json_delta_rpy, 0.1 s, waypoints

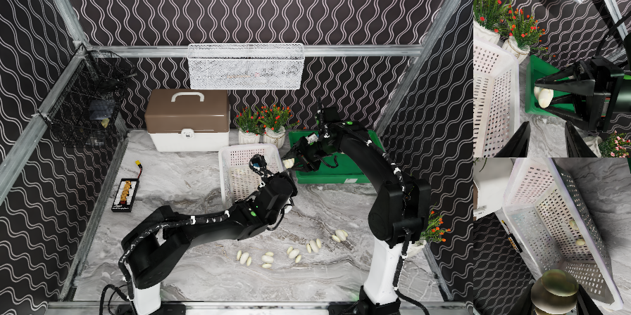R 425 -114 182, 15 65 -75, -43 -64 -64, 41. L 361 -87 207, 89 -37 -26, -11 -73 68, 38. Camera -124 56 884, 63 0 -78, 0 -100 0

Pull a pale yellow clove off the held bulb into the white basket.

{"right": {"position": {"x": -1.2, "y": 6.0, "z": 8.4}, "rotation": {"roll": 1.5, "pitch": -0.6, "yaw": 0.9}, "grip": 0.34}, "left": {"position": {"x": 1.4, "y": 3.3, "z": 1.7}, "rotation": {"roll": -0.6, "pitch": -0.5, "yaw": 1.3}}}
